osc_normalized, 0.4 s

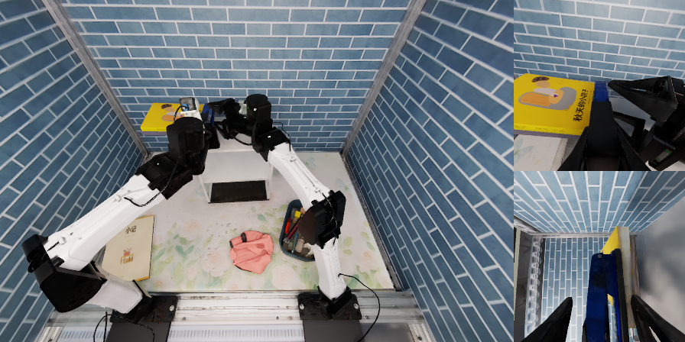R 500 78 432, 51 86 -4, 0 -5 -100, 68. L 433 98 440, 99 4 -13, 6 -99 9, 28. Camera -56 -58 802, 64 -1 -77, -1 -100 1

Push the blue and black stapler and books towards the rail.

[0.035, 0.052, -0.011, 0.000, 0.000, 0.000, -0.47, 0.003, -0.001, 0.000, 0.000, 0.000, 0.000, 1.00]
